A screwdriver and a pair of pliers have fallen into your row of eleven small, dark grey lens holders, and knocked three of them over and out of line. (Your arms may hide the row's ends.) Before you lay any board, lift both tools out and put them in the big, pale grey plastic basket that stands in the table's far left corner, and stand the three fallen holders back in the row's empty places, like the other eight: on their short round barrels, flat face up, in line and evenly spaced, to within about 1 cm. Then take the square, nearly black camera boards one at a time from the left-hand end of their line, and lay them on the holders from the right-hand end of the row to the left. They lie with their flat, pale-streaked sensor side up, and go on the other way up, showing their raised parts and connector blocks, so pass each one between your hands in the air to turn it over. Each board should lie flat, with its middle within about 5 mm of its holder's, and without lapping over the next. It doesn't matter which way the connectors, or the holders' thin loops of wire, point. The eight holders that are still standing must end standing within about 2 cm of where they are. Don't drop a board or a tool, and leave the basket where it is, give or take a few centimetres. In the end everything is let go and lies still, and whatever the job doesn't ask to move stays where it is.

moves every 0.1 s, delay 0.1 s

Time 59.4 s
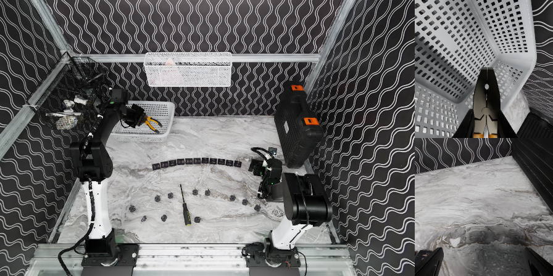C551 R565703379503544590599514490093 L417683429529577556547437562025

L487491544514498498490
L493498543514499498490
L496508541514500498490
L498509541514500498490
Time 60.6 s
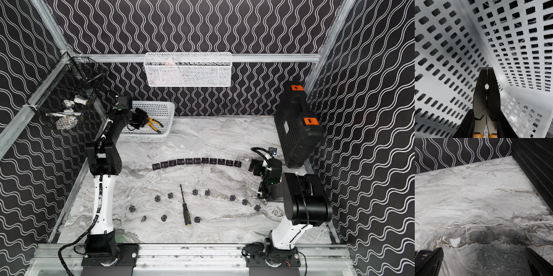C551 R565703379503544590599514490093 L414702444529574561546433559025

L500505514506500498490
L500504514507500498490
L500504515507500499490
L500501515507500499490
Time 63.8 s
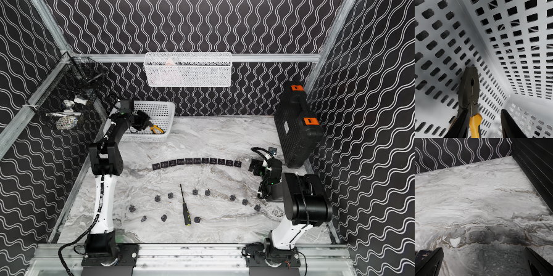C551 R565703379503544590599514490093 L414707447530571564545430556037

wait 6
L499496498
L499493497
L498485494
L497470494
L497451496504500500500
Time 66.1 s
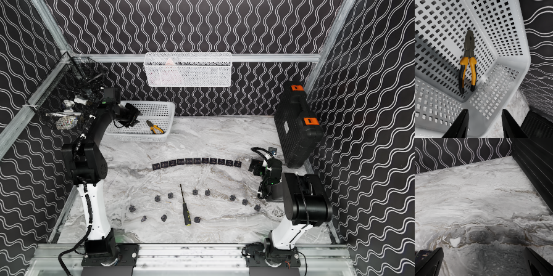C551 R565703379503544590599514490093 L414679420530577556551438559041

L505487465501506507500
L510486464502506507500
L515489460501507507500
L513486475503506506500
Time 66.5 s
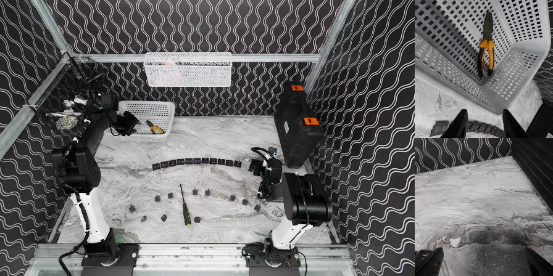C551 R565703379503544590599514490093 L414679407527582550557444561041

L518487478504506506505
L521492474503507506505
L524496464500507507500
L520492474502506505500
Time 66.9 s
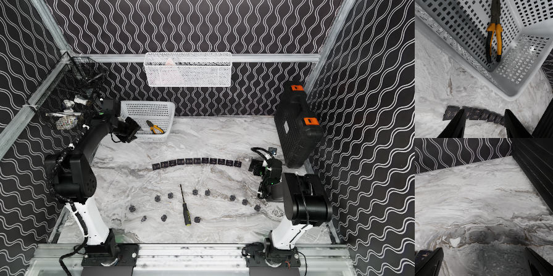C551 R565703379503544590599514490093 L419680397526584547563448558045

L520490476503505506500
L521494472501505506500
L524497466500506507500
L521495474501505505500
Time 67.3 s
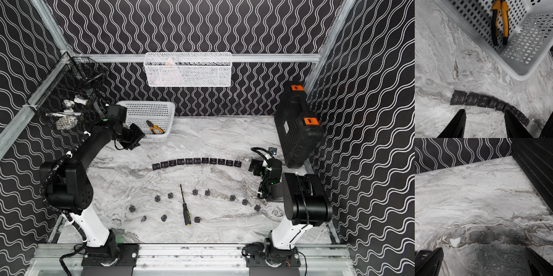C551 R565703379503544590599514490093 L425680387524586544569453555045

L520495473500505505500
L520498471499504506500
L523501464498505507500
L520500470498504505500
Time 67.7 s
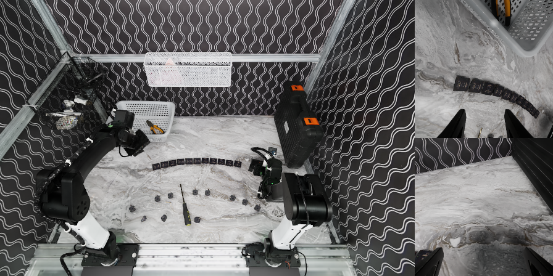C551 R565703379503544590599514490093 L432681378522588541575458551045

L520499470498503505500
L520500470498502505500
L522503463497502507500
L519501470497502505500
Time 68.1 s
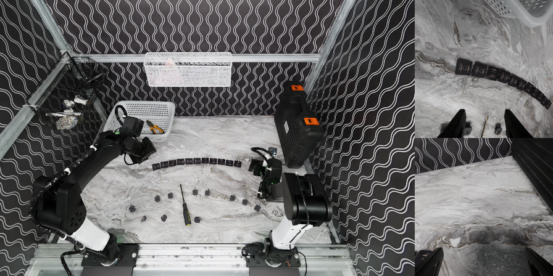C551 R565703379503544590599514490093 L439683368519591538580463547045

L518501470497502505500
L518502469497501506500
L521504462496502507500
L518502469497502505500
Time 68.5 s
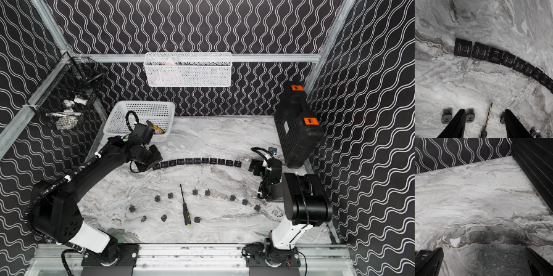C551 R565703379503544590599514490093 L446684359516593534585469544045

L516502470498501505500
L515503469497500506500
L519505463497501507500
L516503469497501506500
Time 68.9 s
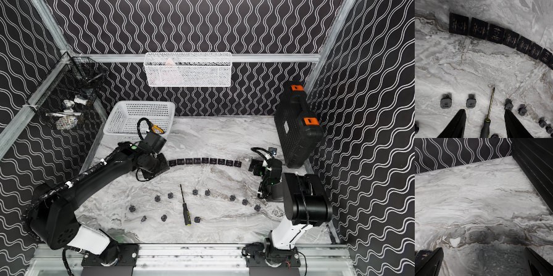C551 R565703379503544590599514490093 L454686349514594530588475540045

L514504469497500506500
L514504469497500507500
L518505464497501508500
L514505469497501507500
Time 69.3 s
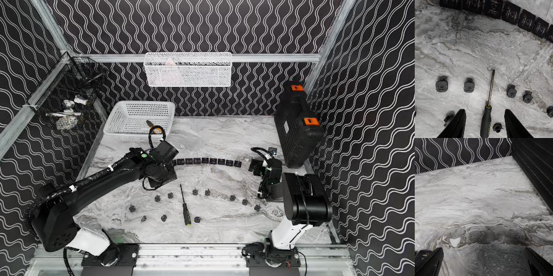C551 R565703379503544590599514490093 L461687340511596527591480536045

L513507471497500507500
L514510470496499508500
L518512466496500509500
L515508472497500508500
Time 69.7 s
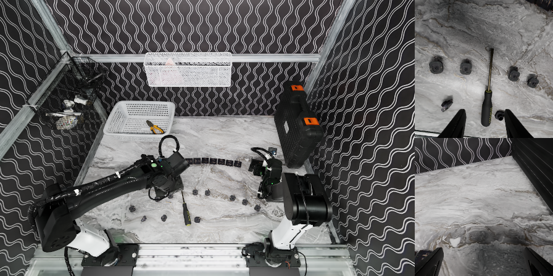C551 R565703379503544590599514490093 L467690330506597523594486532045

L515506474497500507500
L516504476498500506500
L517506475498500507500
L512505480499500506500
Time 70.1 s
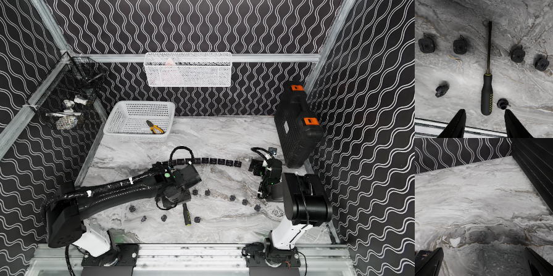C551 R565703379503544590599514490093 L473693321503598520595492529045

L508507485499499506500
L505508489499499505500
L505509490499500505500
L505509490500500505500
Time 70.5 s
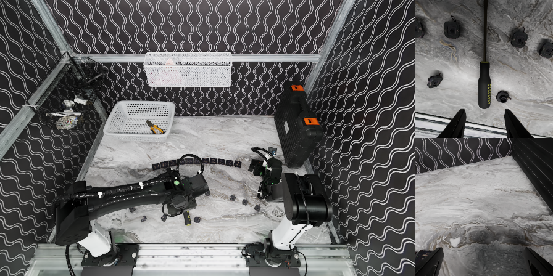C551 R565703379503544590599514490093 L476696317499598517596496528045

L504505493500500504500
L503505496500500503500
L502506499
L502507499
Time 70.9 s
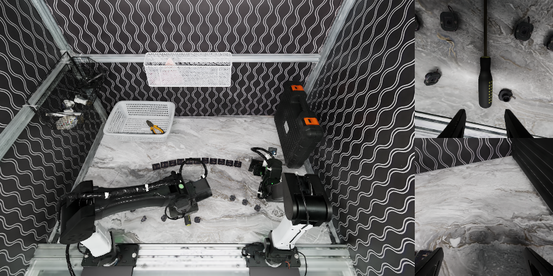C551 R565703379503544590599514490093 L476698316497599517596498527045

L501510499500500503500
L499512498500500504500
L497511497500500504500
L496508497500500504500
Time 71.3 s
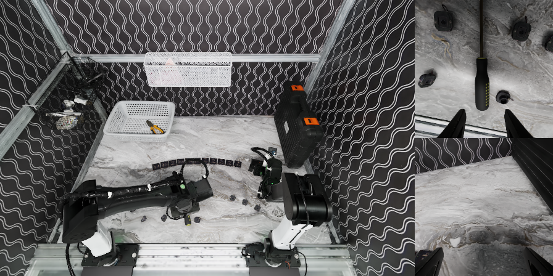C551 R565703379503544590599514490093 L478700316498599517596497527045

L496505497500500504500
L497504497500500504500
L496504497500500504500
L497504497500500504500
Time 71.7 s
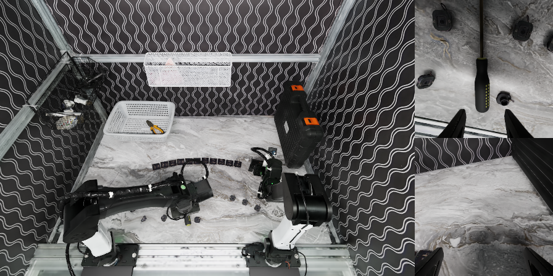C551 R565703379503544590599514490093 L477700316498599517596498527045

L497503498500500503500
L497501498
L497500499
L498499499
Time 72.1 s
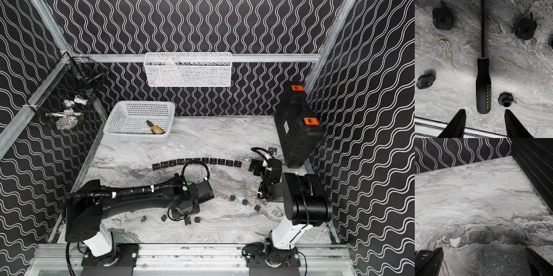C551 R565703379503544590599514490093 L477701316496598517596500527045

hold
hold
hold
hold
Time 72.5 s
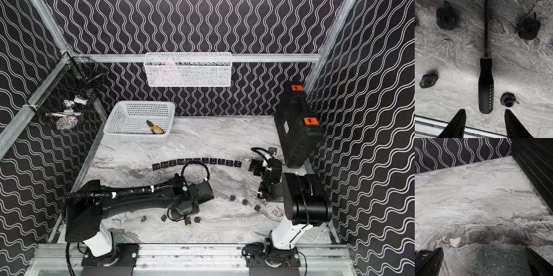C551 R565703379503544590599514490093 L476701315495598517596501527045

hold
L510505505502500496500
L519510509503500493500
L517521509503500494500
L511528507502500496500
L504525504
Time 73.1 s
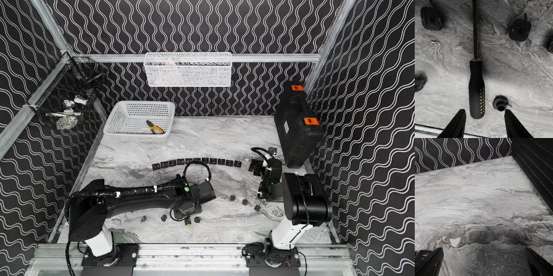C551 R565703379503544590599514490093 L480706317498598518596497527045

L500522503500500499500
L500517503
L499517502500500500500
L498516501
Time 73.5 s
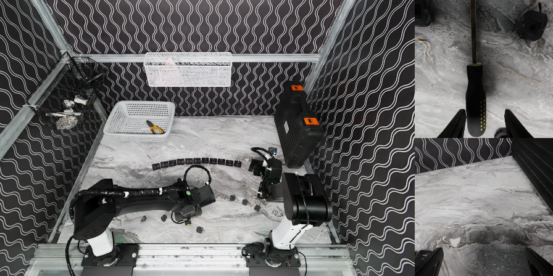C551 R565703379503544590599514490093 L479711316497598518596498527045

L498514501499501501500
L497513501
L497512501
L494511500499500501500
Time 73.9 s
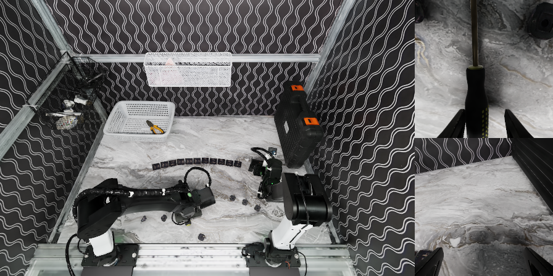C551 R565703379503544590599514490093 L478714316496598518596499527045

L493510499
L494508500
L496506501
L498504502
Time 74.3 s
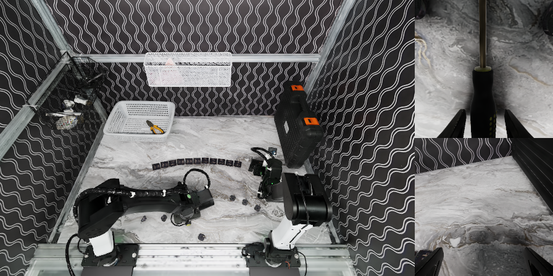C551 R565703379503544590599514490093 L477716316494598517596501527045

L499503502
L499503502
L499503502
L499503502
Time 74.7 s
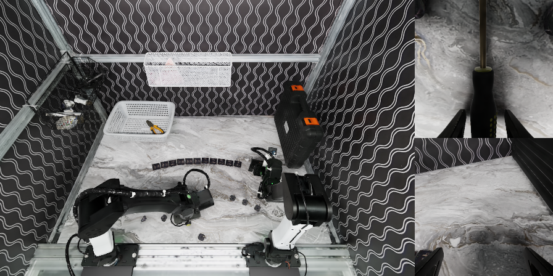C551 R565703379503544590599514490093 L477716316495598517596500527045

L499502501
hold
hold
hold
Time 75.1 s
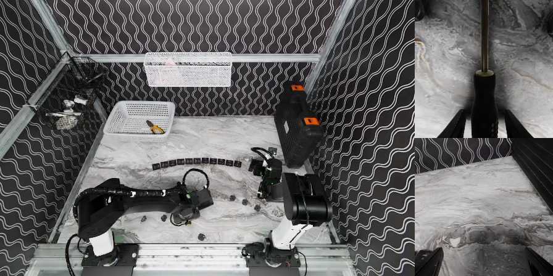C551 R565703379503544590599514490093 L476717316495598517596500527045

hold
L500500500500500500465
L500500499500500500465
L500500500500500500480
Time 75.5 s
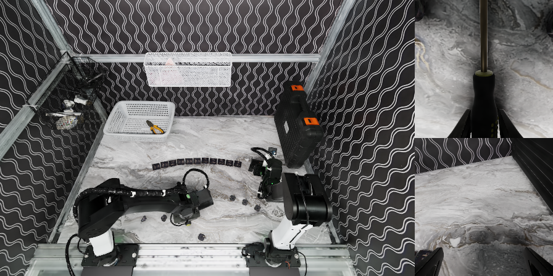C551 R565703379503544590599514490093 L476717316495598517596500527025

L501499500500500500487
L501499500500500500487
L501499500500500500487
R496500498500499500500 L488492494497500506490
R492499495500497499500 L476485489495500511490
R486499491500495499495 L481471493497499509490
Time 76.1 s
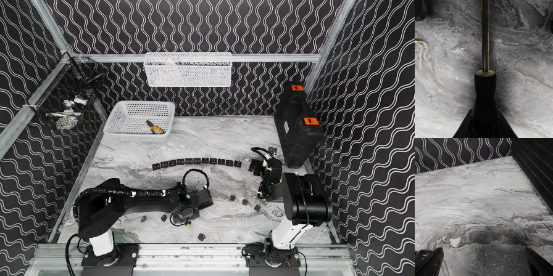C551 R564703379502544590599514490093 L474717315491598515596505527025

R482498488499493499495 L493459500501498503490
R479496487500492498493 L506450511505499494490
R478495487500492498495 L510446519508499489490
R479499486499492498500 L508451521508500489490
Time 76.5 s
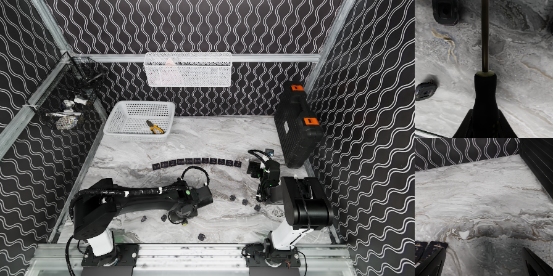C551 R559702376498544590599513496086 L474707316492598516596504527025

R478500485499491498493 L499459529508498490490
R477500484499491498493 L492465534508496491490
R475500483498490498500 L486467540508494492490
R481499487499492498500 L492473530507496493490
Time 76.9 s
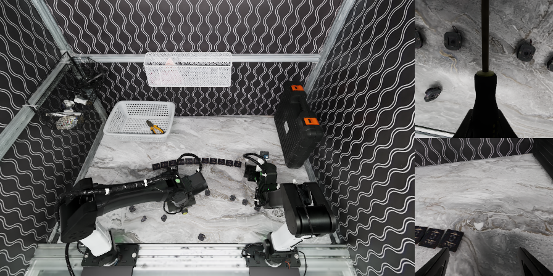C551 R553702372491545589599512504079 L472698325499598520594495533025

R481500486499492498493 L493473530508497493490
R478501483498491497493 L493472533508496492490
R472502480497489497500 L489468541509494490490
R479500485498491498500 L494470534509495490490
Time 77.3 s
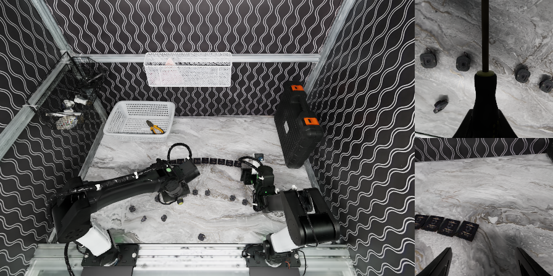C551 R546701368484545588599510513073 L466695334500597523591491539025

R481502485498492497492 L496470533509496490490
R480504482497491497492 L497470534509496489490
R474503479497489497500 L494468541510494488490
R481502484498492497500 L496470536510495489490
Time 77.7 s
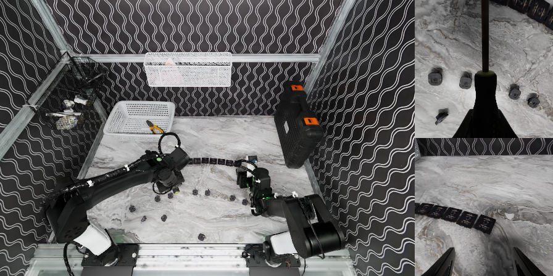C551 R539700364476546586597509522066 L461691343503596527588485546025

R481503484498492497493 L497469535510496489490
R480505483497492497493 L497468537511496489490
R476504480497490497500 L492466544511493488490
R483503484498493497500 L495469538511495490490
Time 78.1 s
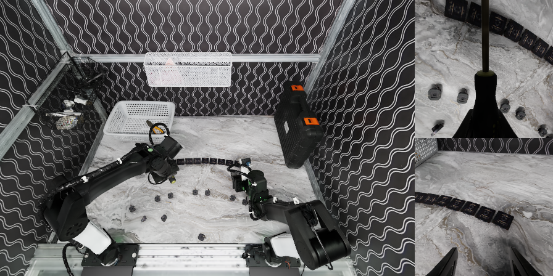C551 R531699360468547582594508532060 L457687353506595531582477552025

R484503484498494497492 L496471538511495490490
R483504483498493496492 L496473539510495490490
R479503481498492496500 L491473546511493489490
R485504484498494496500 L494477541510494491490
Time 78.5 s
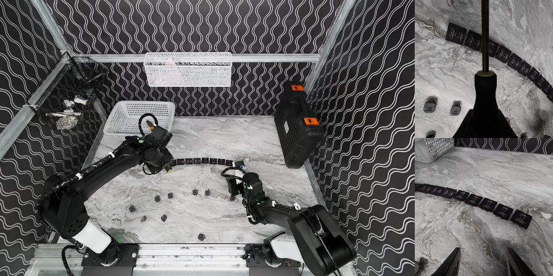C551 R524698355461548579591507540053 L452682363510592537576469557025

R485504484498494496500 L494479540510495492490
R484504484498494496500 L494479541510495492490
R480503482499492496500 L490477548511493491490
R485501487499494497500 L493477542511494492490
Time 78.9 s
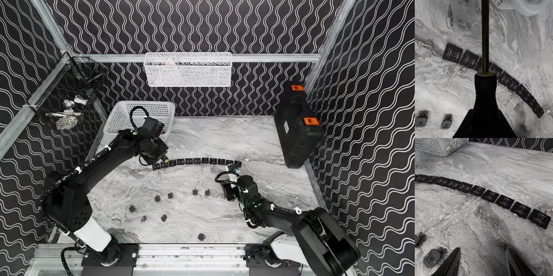C551 R517699350456550574587506548053 L446680373511590542569463562025

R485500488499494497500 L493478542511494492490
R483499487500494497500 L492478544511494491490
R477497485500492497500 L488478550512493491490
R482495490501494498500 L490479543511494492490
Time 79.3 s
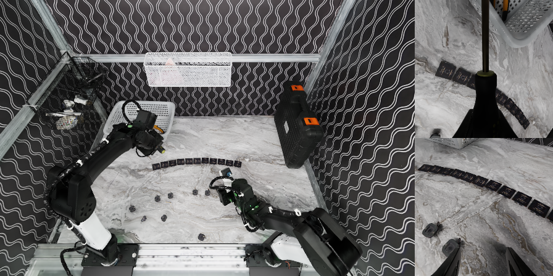C551 R511700345451553569583504556053 L441678384512588546562457566025

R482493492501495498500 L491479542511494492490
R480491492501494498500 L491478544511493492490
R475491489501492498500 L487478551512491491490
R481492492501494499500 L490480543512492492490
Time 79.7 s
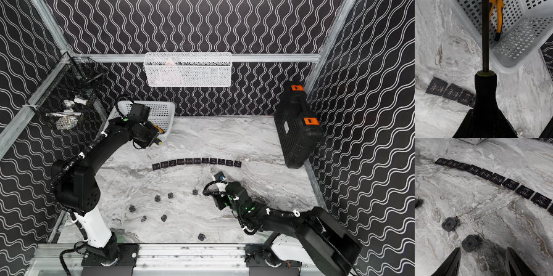C551 R505700341446554564578503563053 L436677394512585551555452568025

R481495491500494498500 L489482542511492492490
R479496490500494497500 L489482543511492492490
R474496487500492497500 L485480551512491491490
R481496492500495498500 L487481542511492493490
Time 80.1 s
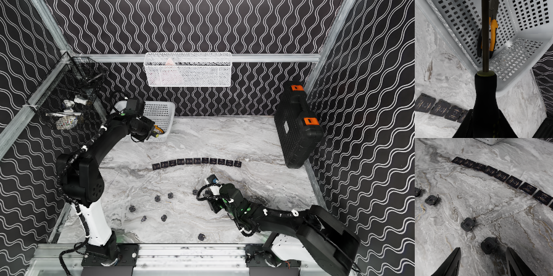C551 R498699336441555559572502570053 L430677404511583555546447571025

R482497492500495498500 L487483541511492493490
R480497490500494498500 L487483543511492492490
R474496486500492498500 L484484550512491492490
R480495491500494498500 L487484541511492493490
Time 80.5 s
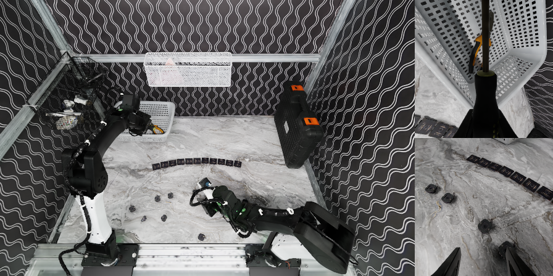C551 R491699332437556554566502575052 L424678414510581558538443573025

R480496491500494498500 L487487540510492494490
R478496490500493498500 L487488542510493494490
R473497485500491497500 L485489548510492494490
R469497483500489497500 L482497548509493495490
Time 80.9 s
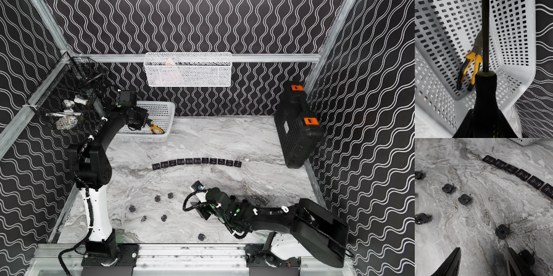C551 R485698328434558548560501580052 L419679425508578562530438573025

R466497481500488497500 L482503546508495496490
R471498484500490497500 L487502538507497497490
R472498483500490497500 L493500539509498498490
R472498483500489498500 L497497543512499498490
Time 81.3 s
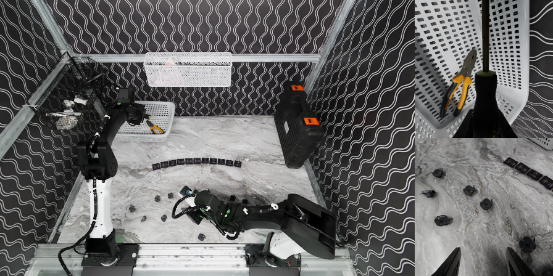C551 R475698323431559541551500586052 L413685437506576565525436573025

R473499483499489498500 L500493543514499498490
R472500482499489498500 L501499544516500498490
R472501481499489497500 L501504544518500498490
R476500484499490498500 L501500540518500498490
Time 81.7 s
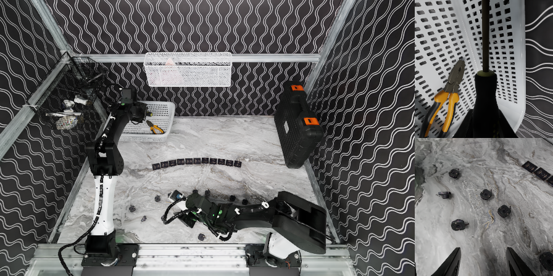C551 R467698318428561534542500591052 L413691447506571570525431568025

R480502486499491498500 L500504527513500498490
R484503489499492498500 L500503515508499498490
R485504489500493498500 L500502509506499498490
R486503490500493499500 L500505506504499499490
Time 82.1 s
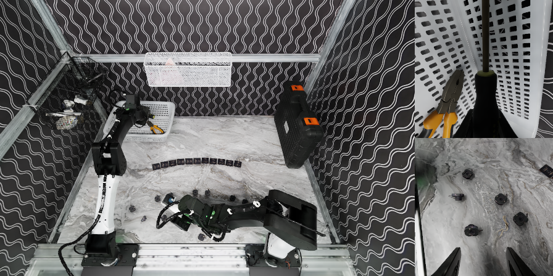C551 R462700315427563528536500593052 L413700450506571571524430568025

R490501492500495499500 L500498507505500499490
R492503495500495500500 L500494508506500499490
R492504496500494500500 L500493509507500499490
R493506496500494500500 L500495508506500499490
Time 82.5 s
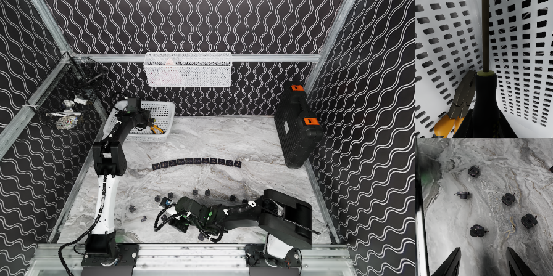C551 R461702313428564525533499594052 L413705449506573568524433570025

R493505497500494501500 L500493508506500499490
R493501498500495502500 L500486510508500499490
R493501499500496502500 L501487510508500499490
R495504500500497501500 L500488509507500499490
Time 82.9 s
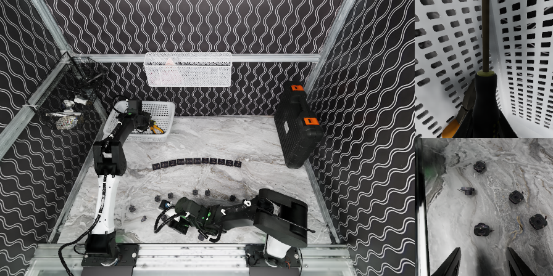C551 R460704312427565522529500596052 L413710447506575566524434572025

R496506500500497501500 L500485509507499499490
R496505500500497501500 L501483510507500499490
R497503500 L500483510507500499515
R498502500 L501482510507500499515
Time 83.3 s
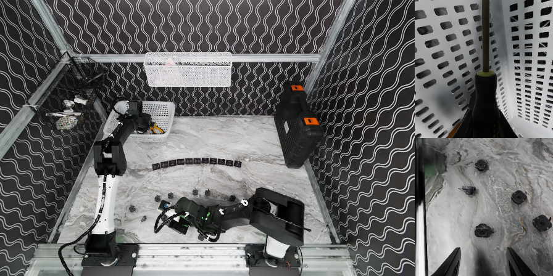C551 R460705312427565521528500596052 L413710447506575566524435572026

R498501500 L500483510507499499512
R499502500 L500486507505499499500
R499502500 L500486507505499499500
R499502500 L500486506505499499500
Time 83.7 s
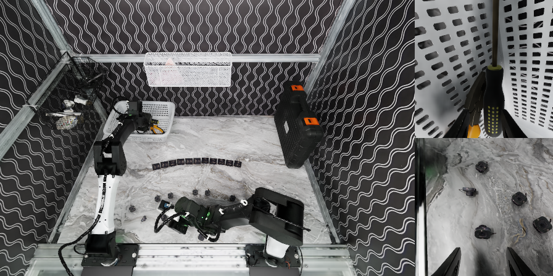C551 R459705312426564521527500596052 L413710448507574567524433571037

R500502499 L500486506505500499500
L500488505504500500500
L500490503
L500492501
